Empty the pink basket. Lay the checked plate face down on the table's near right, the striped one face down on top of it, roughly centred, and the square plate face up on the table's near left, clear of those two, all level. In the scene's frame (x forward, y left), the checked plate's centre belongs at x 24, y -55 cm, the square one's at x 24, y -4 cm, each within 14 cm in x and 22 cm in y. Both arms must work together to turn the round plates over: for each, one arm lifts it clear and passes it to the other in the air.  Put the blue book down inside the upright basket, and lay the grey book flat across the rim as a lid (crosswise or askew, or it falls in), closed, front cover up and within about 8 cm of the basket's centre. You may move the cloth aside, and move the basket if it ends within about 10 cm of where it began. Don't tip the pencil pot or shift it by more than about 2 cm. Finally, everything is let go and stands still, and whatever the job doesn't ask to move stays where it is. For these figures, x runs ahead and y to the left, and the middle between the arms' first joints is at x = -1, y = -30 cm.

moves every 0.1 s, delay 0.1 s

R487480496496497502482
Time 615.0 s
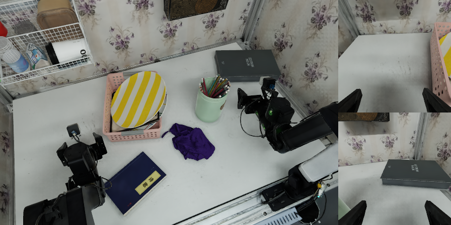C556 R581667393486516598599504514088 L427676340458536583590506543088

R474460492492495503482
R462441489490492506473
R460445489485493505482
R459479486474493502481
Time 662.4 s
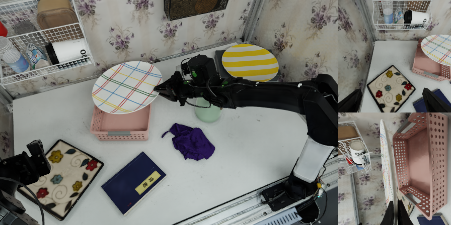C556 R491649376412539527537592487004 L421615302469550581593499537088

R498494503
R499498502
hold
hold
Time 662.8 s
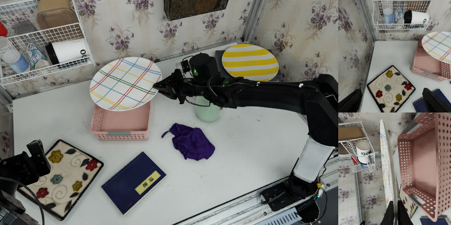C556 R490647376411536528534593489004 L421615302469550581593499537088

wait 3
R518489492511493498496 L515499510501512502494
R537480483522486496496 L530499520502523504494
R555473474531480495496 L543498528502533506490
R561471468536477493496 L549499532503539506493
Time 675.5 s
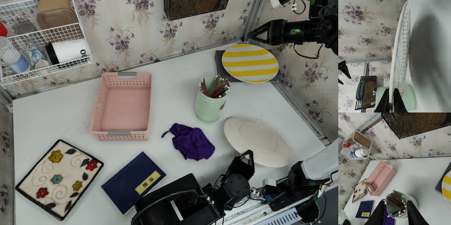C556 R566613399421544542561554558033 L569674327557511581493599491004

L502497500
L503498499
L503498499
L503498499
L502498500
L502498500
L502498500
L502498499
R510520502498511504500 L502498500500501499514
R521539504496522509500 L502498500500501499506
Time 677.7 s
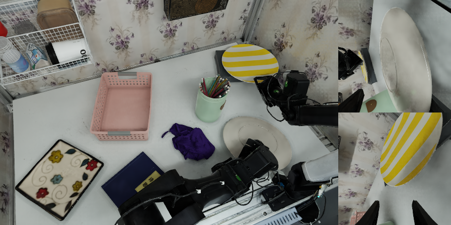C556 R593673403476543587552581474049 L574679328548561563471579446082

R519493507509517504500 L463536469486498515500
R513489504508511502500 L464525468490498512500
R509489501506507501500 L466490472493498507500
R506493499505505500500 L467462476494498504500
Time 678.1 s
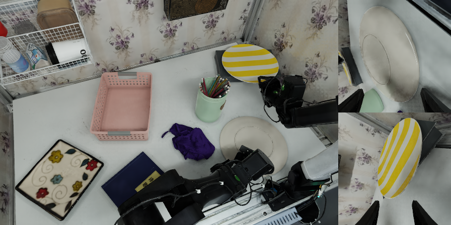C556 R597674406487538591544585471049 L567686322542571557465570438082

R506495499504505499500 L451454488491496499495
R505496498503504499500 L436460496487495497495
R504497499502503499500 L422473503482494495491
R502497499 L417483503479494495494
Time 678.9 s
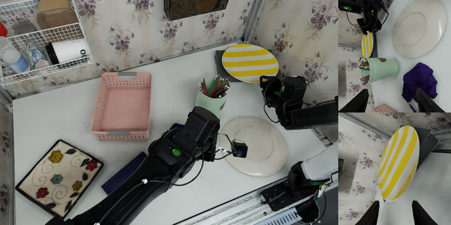C556 R599673405491536593543585471049 L534648332554562557494570429067

R500498500 L439476490476502486492
L442472489476502485494
L444471487476503483491
L446473486475504482494
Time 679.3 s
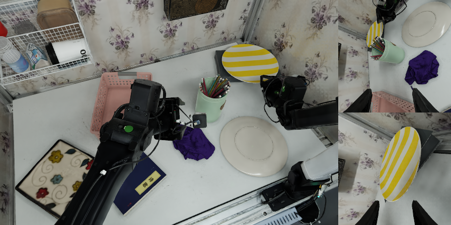C556 R599672405491535593543586472049 L511634338560559555510562422056

L448479487473504481492
L450482487471504479494
L458484484472504479491
L465483481473504479494
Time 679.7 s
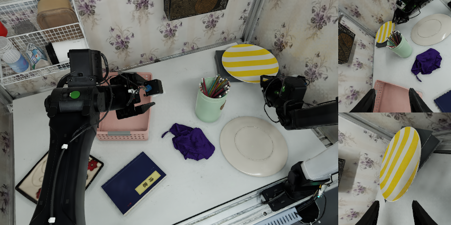C556 R599672405491535593543586472049 L489619345566553553523552418046

L480491477476505481500
L490496476478504483500
L501505474480504486500
L506508476482503489500
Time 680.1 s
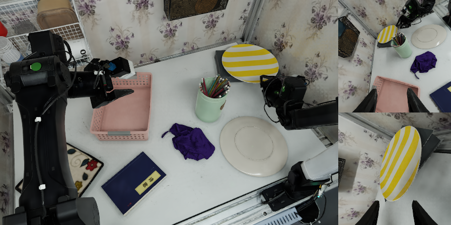C556 R599672405490535593543586472049 L478611346572550548528542414042

L507509479484503491500
L506509482486502492500
L505509485487502493500
L505510485487501493500
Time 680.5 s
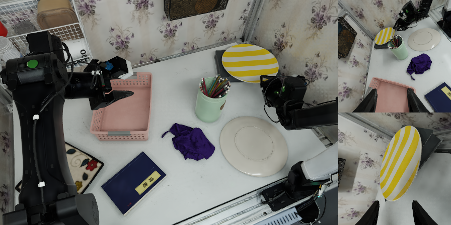C556 R599672405490535593543586472049 L478611344574550545527538412042

L504510487488501493500
L503508488490500495500
L503507490491500496500
L503506492493500498500
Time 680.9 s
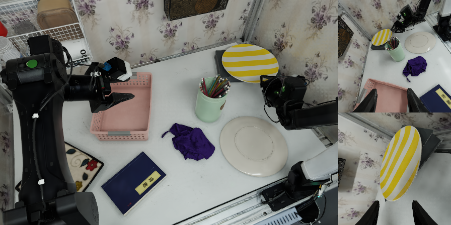C556 R599672405490535593543586472049 L479612342577549541528532410042

L502504495495500499500
L501503497
hold
hold
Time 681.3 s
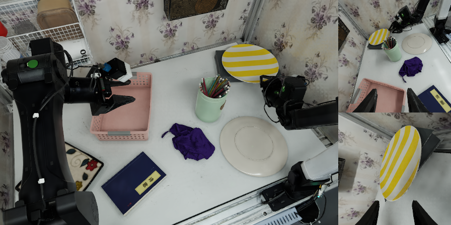C556 R599672405490535593543586472049 L479613341578550539528527408042

hold
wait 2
R500505504499505513500
R500510507498509526500
R500514512498512534493
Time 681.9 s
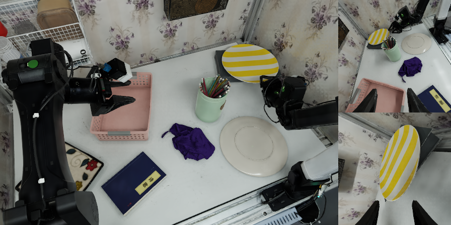C556 R599674405490536593539587470049 L479613340578550539528527408042

R500510516500514537493
R498501524503511529495
R498493531506508520500
R499490535507505512500
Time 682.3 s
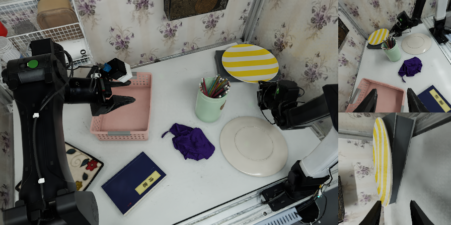C556 R598682408490541591510591460042 L479613340578550539528527408042

R499493534506503507500
R499494523505502504500
R500493514504501503500
R500492507504501503500
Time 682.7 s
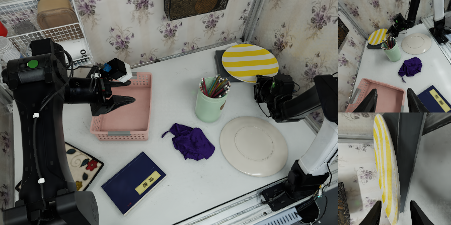C556 R598683416490538592504592462042 L479613340578550539528527408042

R500492506504501503500
R500491506504501502500
R500492506504501502500
R500493505503501502500
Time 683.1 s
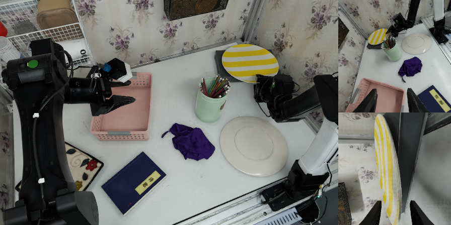C556 R598682417490537592503593463042 L479613340578550539528527408042

R501496504
R501498502
hold
hold
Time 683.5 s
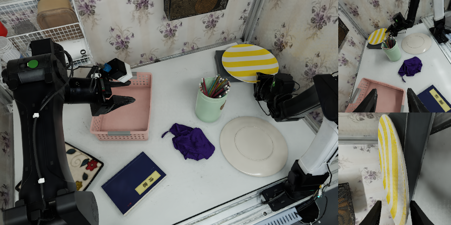C556 R598681418490535593502594465042 L479613340577550539528527408042

hold
R500501500500500500460
R500500500500500500460
R500500500500500500480
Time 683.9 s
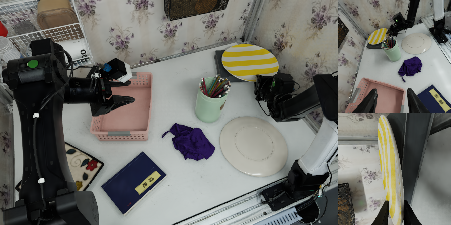C556 R598681418490535593501594465012 L479613340577550539528527408042

hold
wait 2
R500488500501500500496
R500477500503500500496
R500467500504500500496
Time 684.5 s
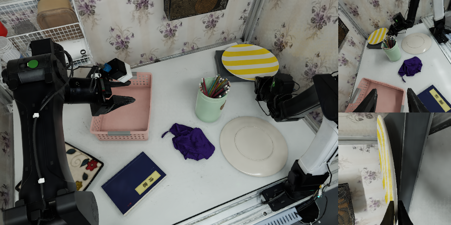C556 R598681418490535593501594465004 L479613340577550539528527408042

R500458501506500500496
R500450503508500500496
R499443506511500501496
R499437507513500501496
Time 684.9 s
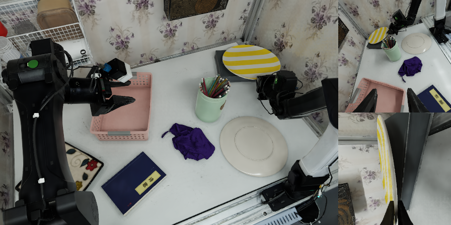C556 R598677416490539592502592461004 L479613340577550539528527408042

R499436508514500501496
R500447507513500501496
R500458506511500501496
R499467505510500500496
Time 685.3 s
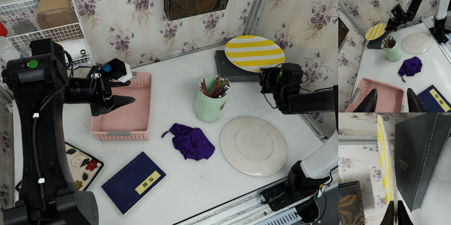C556 R598668417490535593501594465004 L479613340577550539528527408042

R499470505509500500496
R499467506510500501496
R500465506511500501496
R500466506511500501496
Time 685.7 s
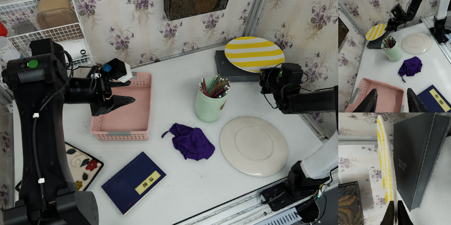C556 R598668417490536593502593464004 L479613340577550539528527408042

R500472505509500500496
R499483504507500500496
R499493502504500500496
hold
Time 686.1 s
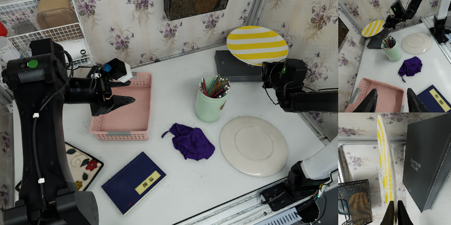C556 R598660418490528596501596472004 L479613340577550539528527408042

R500502500
R500504499
R500505499
R500506499
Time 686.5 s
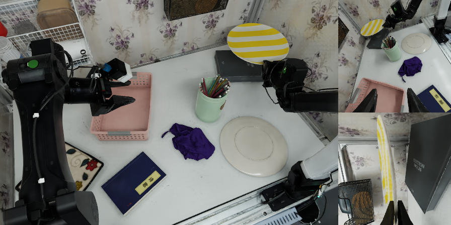C556 R598658418490525596500597475004 L479613340577550539528527408042

R500506499
R500506499
R500506499
R500506499
R500506499
R491483490503493494496
R481459481508486489496
R472437473513479484496
R465422469516474482496
R461429468516471481496
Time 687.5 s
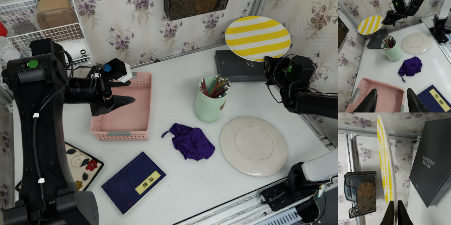C556 R595646414483518597512598484004 L479613340577550539528527408042

R459442469514470479496
R457455468514469478496
R456463465514468477496
R454468461516467476496
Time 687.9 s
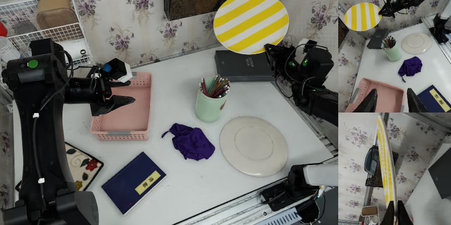C556 R585628406460506592532594508004 L479613340577550539528527408042

R454469459518466476496
R453470457520465476496
R454470456520464476496
R455472454520464476496
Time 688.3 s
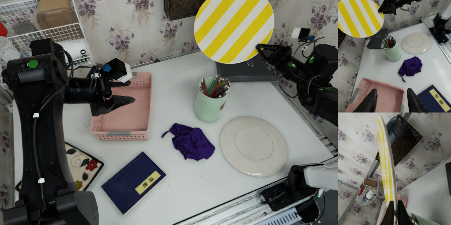C556 R573620396436504576546581535004 L479613340577550539528527408042

R456473453520465476496
R458477451519465476496
R459482450518465475496
R461495451516466475496
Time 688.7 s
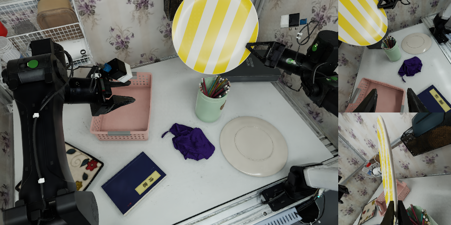C556 R559609385415505553546557568004 L479613340577550539528527408042

R462510452514466475496
R463534453511467474496
R465549453510467473496
R470553454509469475496
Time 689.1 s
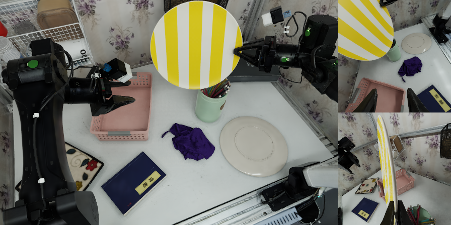C556 R546608373406518528532527591004 L479613340577550539528527408042

R475549455508471478496
R485537462505477484496
R491526468502483488496
R498514477499489493496
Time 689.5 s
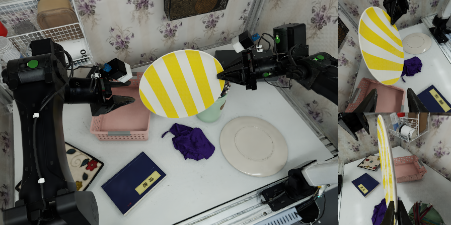C556 R537622364407536509512508599004 L479613340577550539528527408042

R500506482496493496496
R502502484493495498496
R501500485491496498496
R501500484490496499496
